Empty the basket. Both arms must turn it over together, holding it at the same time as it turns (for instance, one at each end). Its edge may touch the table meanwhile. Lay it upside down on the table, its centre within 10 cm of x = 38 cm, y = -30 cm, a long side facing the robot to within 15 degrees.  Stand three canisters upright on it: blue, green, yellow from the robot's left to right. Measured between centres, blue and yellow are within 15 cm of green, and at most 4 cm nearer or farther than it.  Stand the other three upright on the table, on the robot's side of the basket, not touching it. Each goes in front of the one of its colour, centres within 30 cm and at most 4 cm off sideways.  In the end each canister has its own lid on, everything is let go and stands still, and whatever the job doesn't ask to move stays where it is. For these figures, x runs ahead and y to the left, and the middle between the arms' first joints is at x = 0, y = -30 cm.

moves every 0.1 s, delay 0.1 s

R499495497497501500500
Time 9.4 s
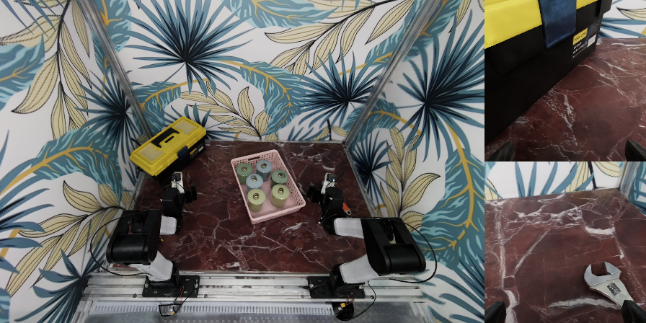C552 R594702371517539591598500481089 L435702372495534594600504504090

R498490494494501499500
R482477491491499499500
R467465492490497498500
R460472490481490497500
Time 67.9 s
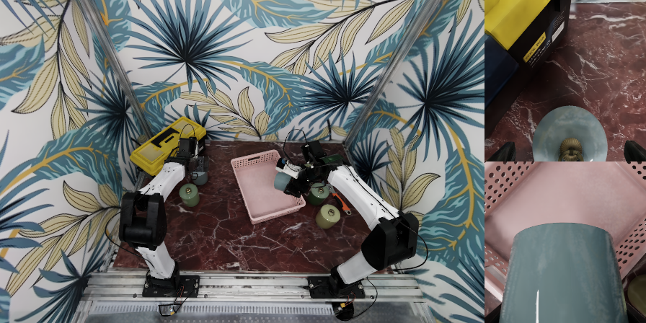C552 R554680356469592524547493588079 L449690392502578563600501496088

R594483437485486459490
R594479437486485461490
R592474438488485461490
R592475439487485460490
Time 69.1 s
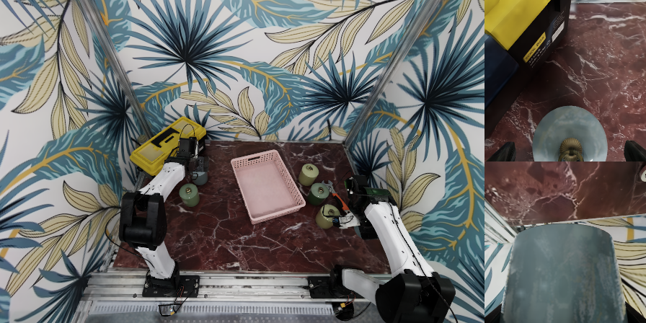C552 R625683312564577496510497599079 L449690392502578563600501496088

R518546496499497492490
R511532501501497492490
R509525501500499492490
R508518498499499493490
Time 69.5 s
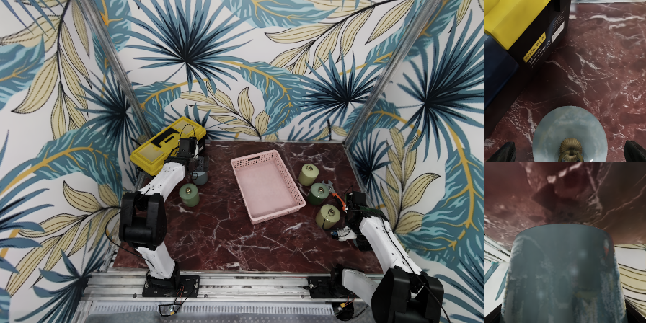C552 R628700310565576496508499600079 L449690392502578563600501496088

R508514495498500493490
R508509494498500493490
R507507493497500493490
R507506491496500494490
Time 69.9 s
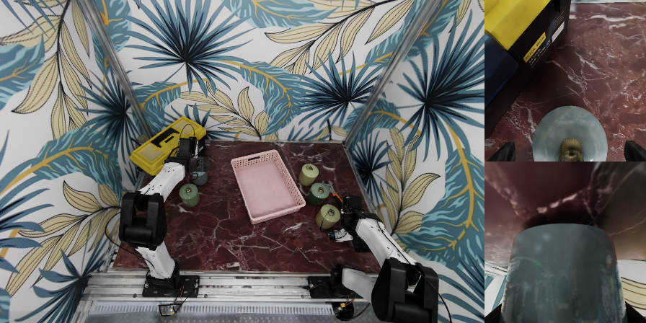C552 R629707311566575497507497600079 L449690392502578563600501496088

R507505489495500494490
R507501489495500494490
R506500489495500494490
R505500488495500495490
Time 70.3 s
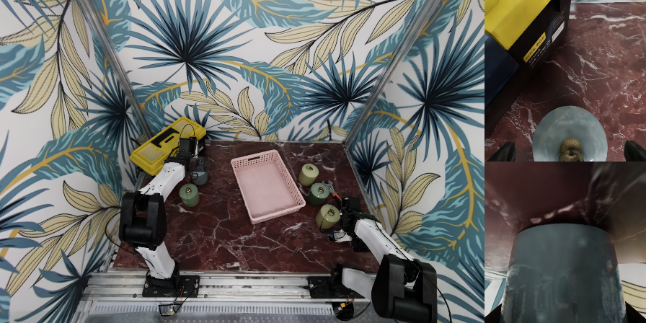C552 R629709311567574498507497600079 L449690392502578563600501496088

R504500488494500496490
R504500487494500496490
R504499487494500496490
R503499488495500497490
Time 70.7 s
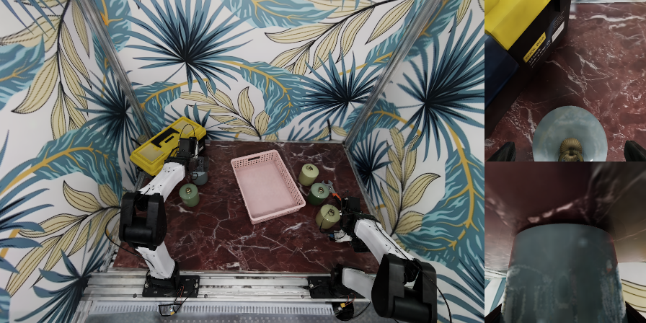C552 R630709311568573498507497600079 L449690392502578563600501496088

R502499491496500498490
R501499493497500499490
R500499495
R500498497
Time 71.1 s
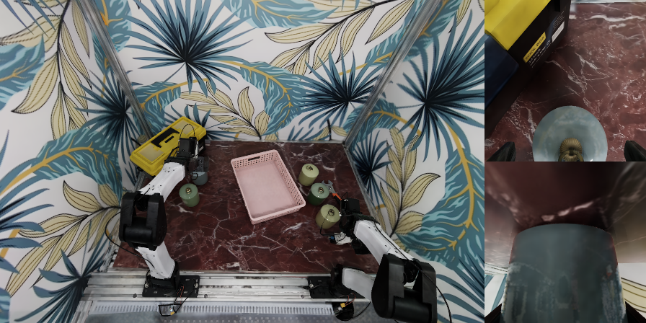C552 R630709309569572496507500600079 L449690392502578563600501496088

R500498499
hold
R501499501
R501499502
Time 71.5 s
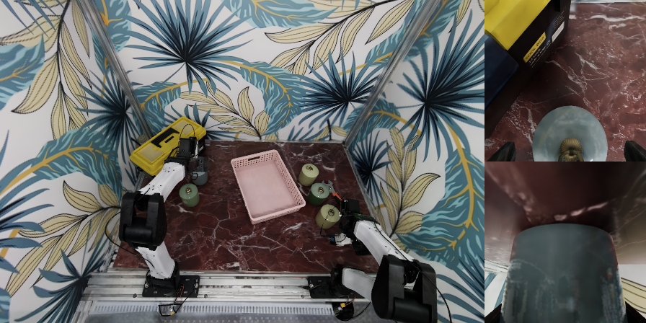C552 R630709308569572494507502600079 L449690392502578563600501496088

R501499502
R501499502
R501499502
R501499502
R501499502
R500499502
R500499502
R500499502
R500499502
R500499502
R500499502501500500514
R500499501501500500512
R500491498499500500511
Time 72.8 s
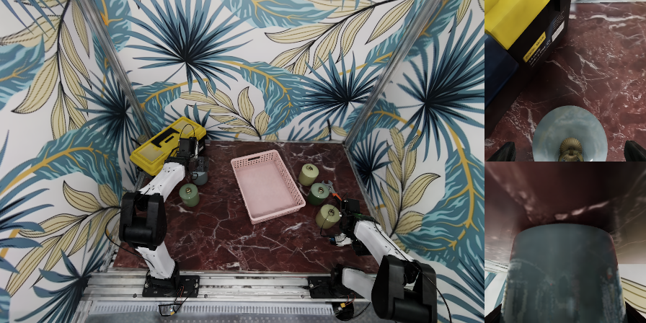C552 R630708308570571495507501600084 L449690392502578563600501496088

R498484495497500501500
R497473492495501502500
R496466488494501503500
R490452493495503503500
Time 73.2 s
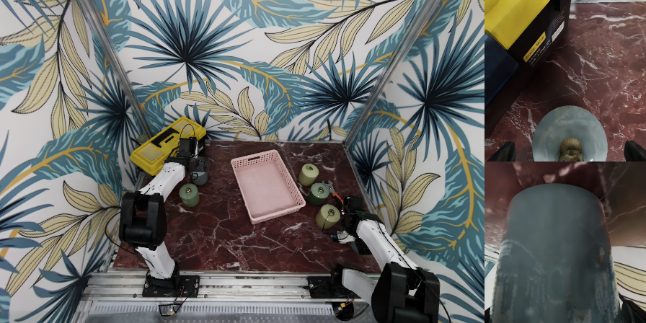C552 R631703309571570496507499600089 L449690392502578563600501496088

R485442497497504503500
R477456504503517505500
R471477506509529507500
R466499508512540509500
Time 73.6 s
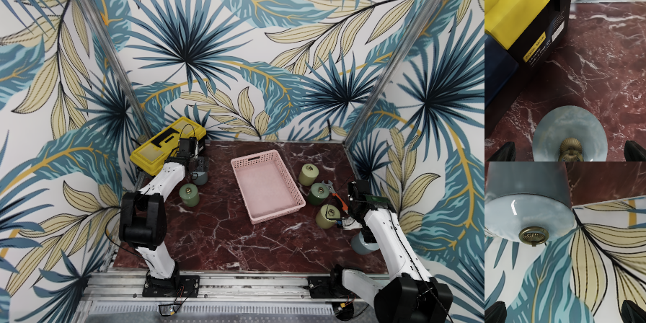C552 R628681315571570498514489598089 L449690392502578563600501496088

R462508510516547511500
R456510514521552511500
R452512518522554511500
R448515517522555512500
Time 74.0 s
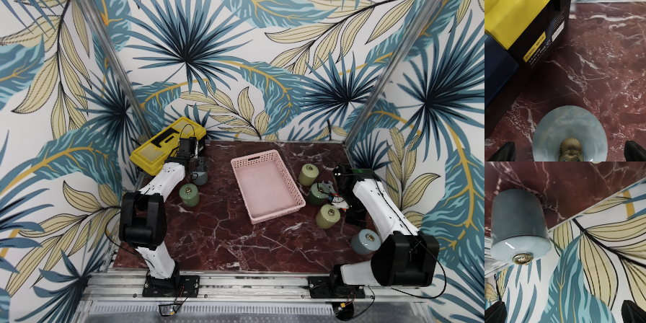C552 R619680325563576486551473582089 L449690392502578563600501496088

R446516515521555512500
R445516510521556512500
R444516508520556513500
R443516505518557513500
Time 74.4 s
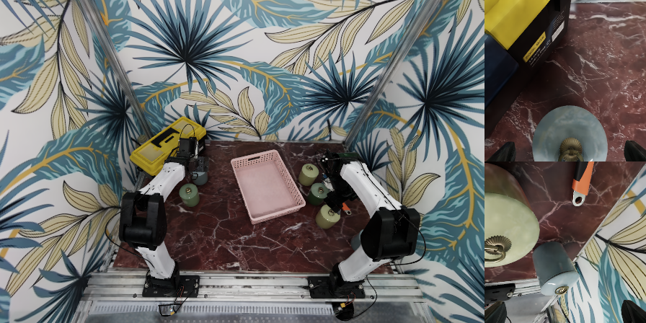C552 R605683335548586483584461538089 L449690392502578563600501496088

R442516505516558513500
R441516504514558513500
R440516503512559513500
R439516503512559513500
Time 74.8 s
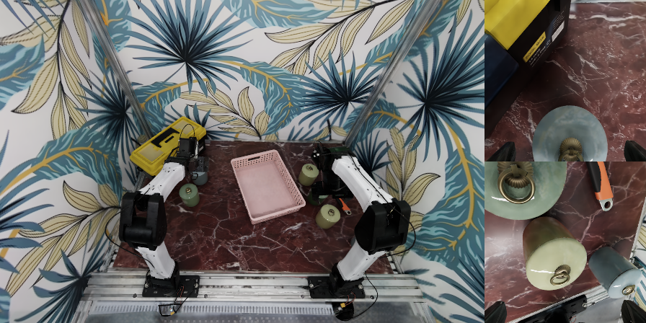C552 R591686340530594484593467483089 L449690392502578563600501496088

R439516505513559513500
R439516504513559513500
R440515503513558513500
R446515498511552513500
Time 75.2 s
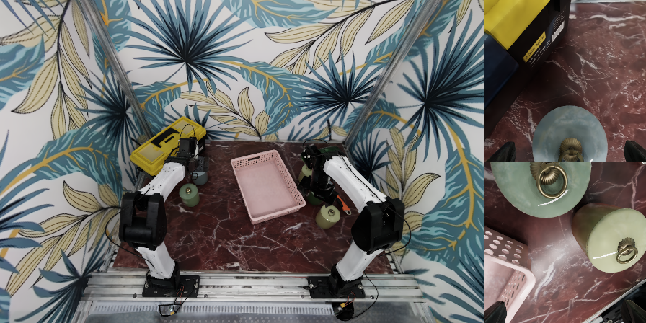C552 R575688343514598490573483434089 L449690392502578563600501496088

R452512495510546512500
R462507493508536510500
R468505493505528509500
R478506493501518507500
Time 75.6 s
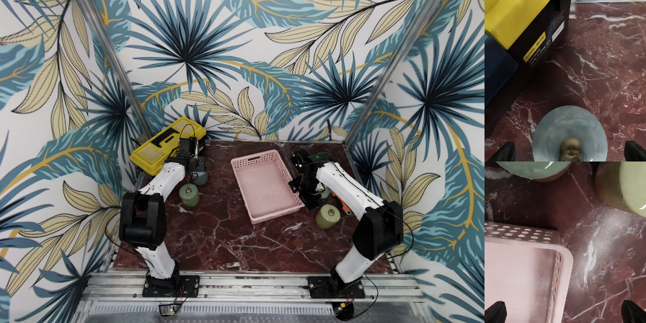C552 R563691344505600500542497409089 L449690392502578563600501496088

R485506492499511506500
R490506492497506505500
R492505490496503504500
R492504490496502504500
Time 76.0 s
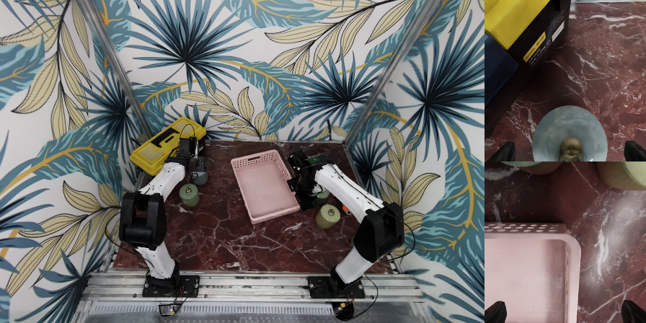C552 R560691345503600503532502405089 L449690392502578563600501496088

R492504490496501504500
R493504491496500503500
R495502494497500502500
R498501496
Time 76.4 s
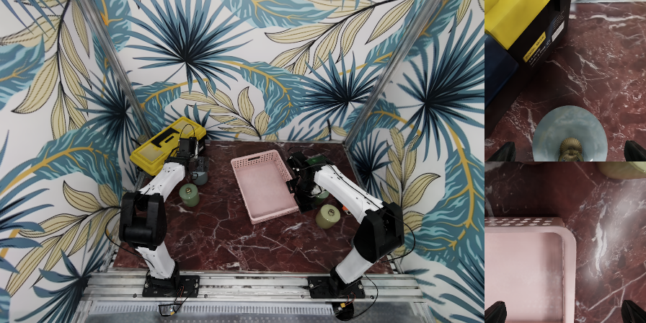C552 R558692343500600501530500405089 L449690392502578563600501496088

R500501497
R501501498
R501500498
hold
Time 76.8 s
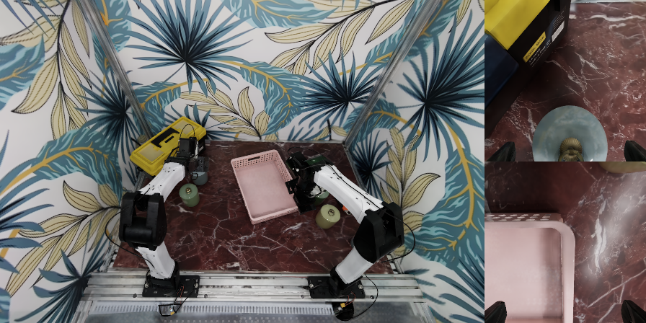C552 R558692342499600500530500405089 L449690392502578563600501496089

hold
hold
hold
hold
hold
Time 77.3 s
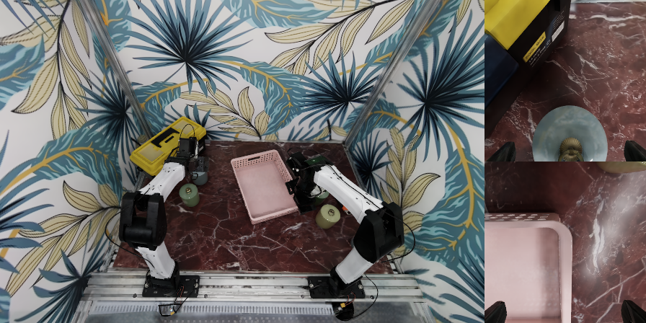C552 R558692342499600499530499405089 L449690392502578563600501496089

hold
R500504502501500500460
R500508503502500500460
R500517503502500501468
R499523504503500501488
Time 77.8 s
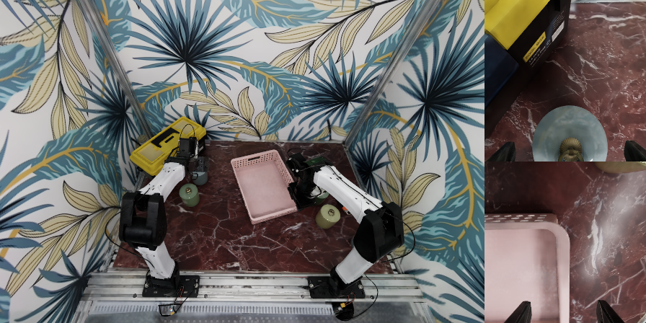C552 R558694341500600498530498405047 L449690392502578563600501496089

R498524505503500501494
R497523507504500501500
R497518508504500501500
R498515506
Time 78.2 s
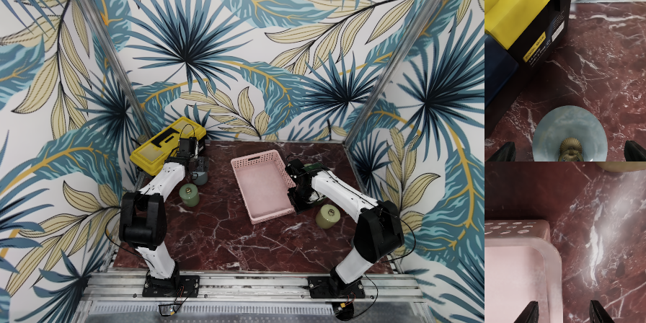C552 R559700340500600497530497405038 L449690392502578563600501496089

R499509507
R499506506
R499503506
R499503505
